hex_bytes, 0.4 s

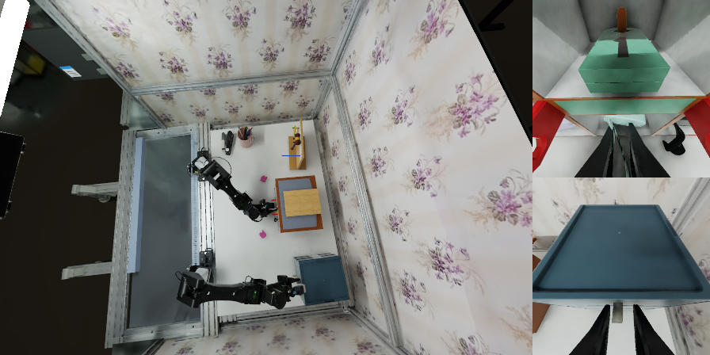R 143 1083 -208, 84 53 10, 12 0 -99, 27. L 51 1251 165, 92 39 9, 9 1 -100, 17. Camera 1279, 0 96 27, 100 0 0

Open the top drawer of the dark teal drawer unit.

7FC7FF8038118027FECFA800800800800800800D22
